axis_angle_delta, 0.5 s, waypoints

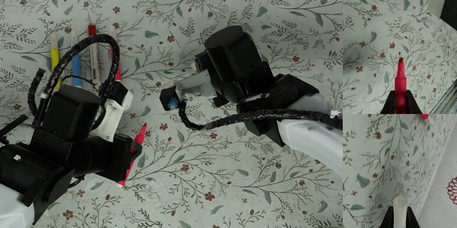R 417 -120 98, 64 19 -75, 71 23 66, 14. L 275 41 104, 13 -54 -83, -47 -77 43, 14. Camera 154 -6 750, 26 -5 -97, -17 -99 0

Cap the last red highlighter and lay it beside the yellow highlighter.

right position: -1.5 6.2 1.4; rotation: 0.29 -0.42 0.86 32.4; gripper: 0.0
left position: 2.5 0.1 1.5; rotation: -0.75 0.48 -0.46 11.3; gripper: 0.0
